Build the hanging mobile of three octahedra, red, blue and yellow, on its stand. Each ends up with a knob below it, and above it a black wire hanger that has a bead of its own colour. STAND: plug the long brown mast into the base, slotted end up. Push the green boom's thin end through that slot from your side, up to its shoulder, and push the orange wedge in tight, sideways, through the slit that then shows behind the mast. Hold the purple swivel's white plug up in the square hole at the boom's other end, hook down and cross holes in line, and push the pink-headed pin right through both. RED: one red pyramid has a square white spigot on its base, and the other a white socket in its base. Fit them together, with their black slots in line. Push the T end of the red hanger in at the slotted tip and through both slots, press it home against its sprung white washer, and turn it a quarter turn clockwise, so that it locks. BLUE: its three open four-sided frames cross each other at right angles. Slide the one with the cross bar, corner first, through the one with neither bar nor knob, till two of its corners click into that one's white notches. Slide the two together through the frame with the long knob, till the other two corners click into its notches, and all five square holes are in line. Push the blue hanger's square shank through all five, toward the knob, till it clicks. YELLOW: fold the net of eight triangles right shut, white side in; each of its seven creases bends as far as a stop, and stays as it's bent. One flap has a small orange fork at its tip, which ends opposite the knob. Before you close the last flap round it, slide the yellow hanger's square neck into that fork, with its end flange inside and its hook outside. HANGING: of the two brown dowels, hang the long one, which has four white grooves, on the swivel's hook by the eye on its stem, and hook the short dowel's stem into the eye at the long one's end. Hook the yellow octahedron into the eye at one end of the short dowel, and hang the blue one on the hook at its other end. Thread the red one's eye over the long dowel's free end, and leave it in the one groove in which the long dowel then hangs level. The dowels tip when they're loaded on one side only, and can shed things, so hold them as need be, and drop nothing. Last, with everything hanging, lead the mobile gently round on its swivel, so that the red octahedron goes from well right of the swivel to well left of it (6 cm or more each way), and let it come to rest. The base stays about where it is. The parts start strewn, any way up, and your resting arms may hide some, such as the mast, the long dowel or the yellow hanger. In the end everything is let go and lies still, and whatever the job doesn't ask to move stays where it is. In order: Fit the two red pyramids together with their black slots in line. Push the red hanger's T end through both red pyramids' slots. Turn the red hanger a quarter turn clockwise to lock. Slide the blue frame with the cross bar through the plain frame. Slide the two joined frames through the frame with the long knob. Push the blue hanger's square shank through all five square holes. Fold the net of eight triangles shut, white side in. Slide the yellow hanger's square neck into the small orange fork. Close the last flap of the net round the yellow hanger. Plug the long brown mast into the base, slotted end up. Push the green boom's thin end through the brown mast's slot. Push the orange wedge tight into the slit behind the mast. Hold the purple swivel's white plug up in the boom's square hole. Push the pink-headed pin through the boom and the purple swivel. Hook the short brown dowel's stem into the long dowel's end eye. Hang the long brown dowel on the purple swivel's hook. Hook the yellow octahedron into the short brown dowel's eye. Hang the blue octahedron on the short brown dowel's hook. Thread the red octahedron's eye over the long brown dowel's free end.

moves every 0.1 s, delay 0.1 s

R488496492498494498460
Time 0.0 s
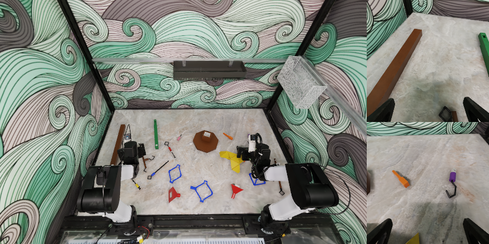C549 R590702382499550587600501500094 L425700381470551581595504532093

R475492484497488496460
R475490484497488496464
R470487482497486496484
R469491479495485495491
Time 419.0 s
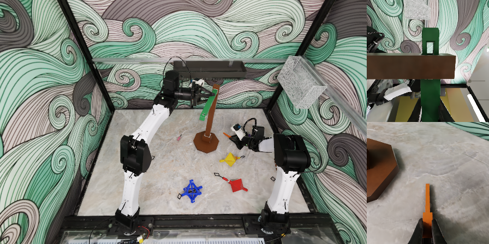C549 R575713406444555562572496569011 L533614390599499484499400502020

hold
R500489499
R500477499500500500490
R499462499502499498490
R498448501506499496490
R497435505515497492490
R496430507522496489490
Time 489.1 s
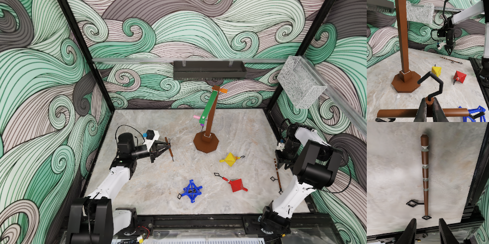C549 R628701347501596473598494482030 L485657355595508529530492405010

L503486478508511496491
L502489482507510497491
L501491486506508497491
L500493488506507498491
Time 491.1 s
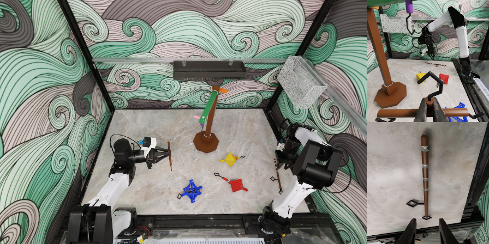C549 R628701347501596473598494482030 L486652344599500513513500401010

R500511497500501501500
R500520496
R500525494
R500525494500501502500
R502521497
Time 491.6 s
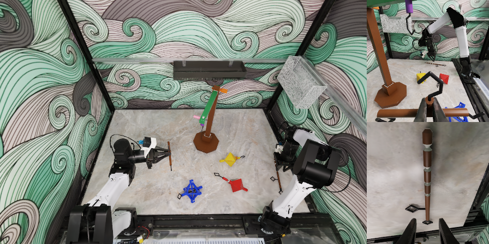C549 R628706345501596472598494482030 L486652344599500513513500401010

R503517498
R503515497
R503513496
R503510496
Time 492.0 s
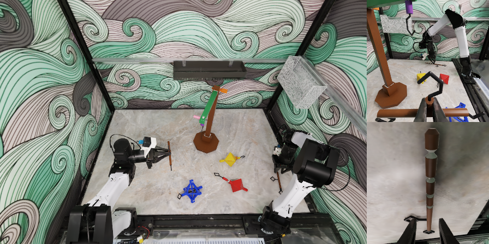C549 R627711345500596473598495482030 L486652344599500513513501401010

R503510496
R503510496
R502511494
R502509495
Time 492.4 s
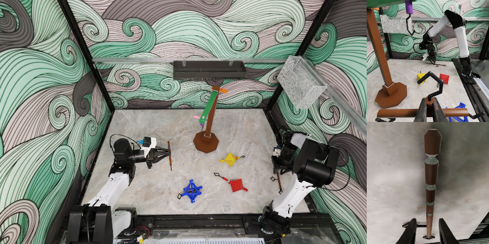C549 R627713345500596473598495482030 L486652344599500513513501401010

R502506495
R503504496
R502503496
R502503496
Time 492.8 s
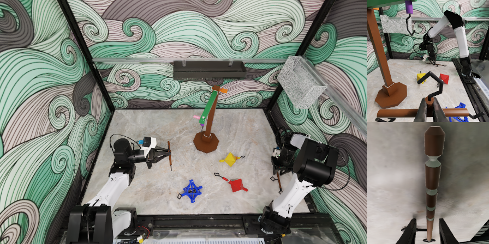C549 R627714344500596473598495482030 L486652344599500513513501401010

R502503496
R502503496
R501503496
R501503496
R502503496
R501503496
R501503496
R501503496
R502503496
R501492500
R500484503 L500501501
R500477506
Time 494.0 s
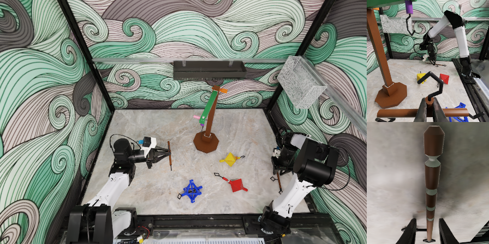C549 R627714344499596473598496482030 L486652344599500513513501401010

R500478506
R500479502
R498481498
R498480499
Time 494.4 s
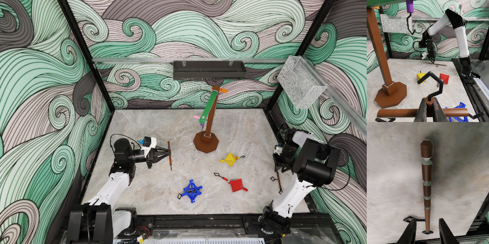C549 R628709346499596473598496482030 L486652344599500513513500401010

R499480500
R499480500
R499480500
R499480500
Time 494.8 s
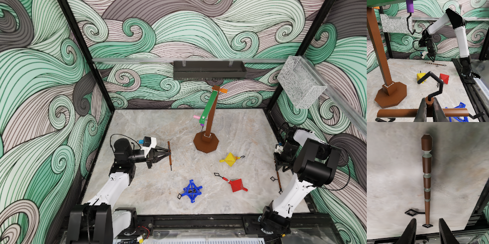C549 R628706346498596471598496482030 L486652344599500513513500401010

R499480501
R499482501
R499484501
R499486501
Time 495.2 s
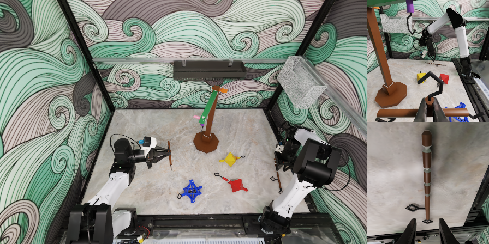C549 R628704346498596471598497482030 L486652344599500513513500401010

R500487502
R500487502502501498500
R500489503
R500494501
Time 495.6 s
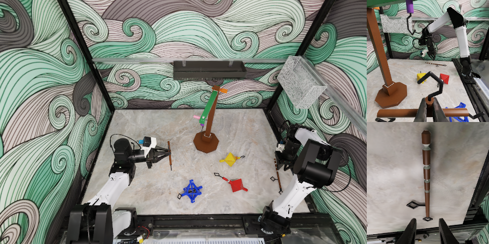C549 R628702346499596472598496481030 L486652344599500513513500401010

hold
hold
hold
hold
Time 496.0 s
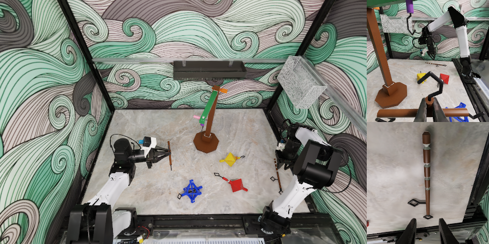C549 R628701346499596473598495481030 L486652344599500513513501401010

R501512498
R502521496
R502526495
R502527495
R503525498
R504524498
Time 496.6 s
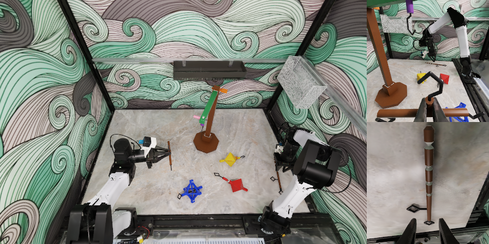C549 R627706345499596473598496481030 L486652344599500513513501401010

R504522498
R504521497
R503519496
R503518495
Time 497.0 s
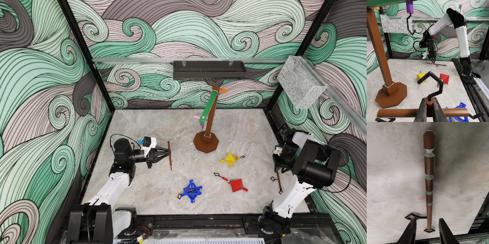C549 R627709345500597474598495481030 L486652344599500513513501401010

R502519494
R502520493
R502518493
R503515494
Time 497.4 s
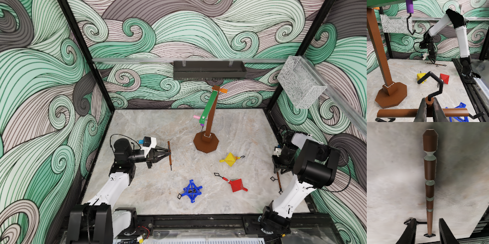C549 R627712345500597475598495481030 L486652344599500513513501401010

R503512495
R503512495
R502511494497499501500
R502511494497499501500
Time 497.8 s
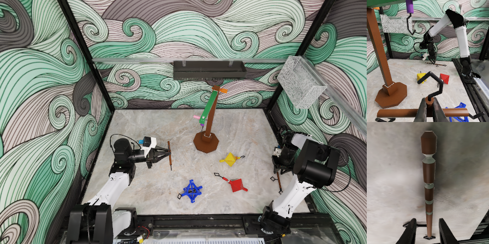C549 R628712345500597475598495481030 L486652344599500513513501401010

R501509494
R501505497
R501503498
R501503498
